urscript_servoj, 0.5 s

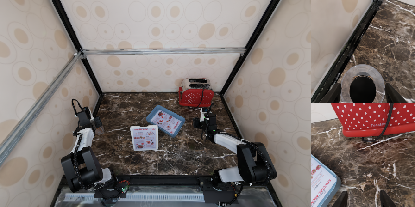R joints 9 82 34 12 1 13, 385 -250 94, 80 10 -59, 0 -99 -17, 47. L joints 26 79 48 -15 0 0, 341 474 133, 64 31 -71, 44 -90 0, 62. Camera -125 48 884, 64 1 -76, 0 -100 0
servoj([0.1584, 1.4357, 0.6010, 0.2104, 0.0237, 0.2189]) # right
rq_move(127) # right
servoj([0.4561, 1.3747, 0.8416, -0.2554, 0.0034, 0.0018]) # left
rq_move(86) # left

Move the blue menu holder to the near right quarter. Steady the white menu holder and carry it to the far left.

servoj([0.3798, 1.7638, 1.3660, -0.9216, -0.0593, 0.9199]) # right
rq_move(130) # right
servoj([0.5661, 1.1082, 0.6733, -0.3547, 0.5047, 0.2274]) # left
rq_move(85) # left
